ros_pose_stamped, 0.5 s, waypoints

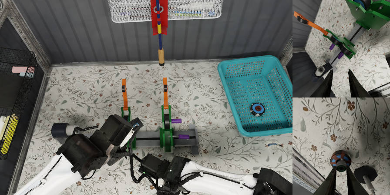R 151 -27 46, 4 7 -100, 89 -46 0, 23. L 266 150 212, 52 1 -85, -69 -58 -43, 33. Camera -16 -7 924, 53 7 -85, 2 -100 -7
right_pose: {position: {x: 0.1514, y: -0.0266, z: 0.0461}, orientation: {x: -0.853, y: -0.521, z: -0.033, w: 0.020}}
right_gripper: {position: 0.0231}
left_pose: {position: {x: 0.2663, y: 0.1503, z: 0.2116}, orientation: {x: -0.856, y: 0.440, z: -0.240, w: 0.129}}
left_gripper: {position: 0.0334}

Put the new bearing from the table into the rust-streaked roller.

right_pose: {position: {x: 0.1463, y: -0.0315, z: 0.0358}, orientation: {x: -0.851, y: -0.524, z: -0.028, w: 0.019}}
right_gripper: {position: 0.0191}
left_pose: {position: {x: 0.2663, y: 0.1503, z: 0.2116}, orientation: {x: -0.856, y: 0.440, z: -0.241, w: 0.128}}
left_gripper: {position: 0.0336}
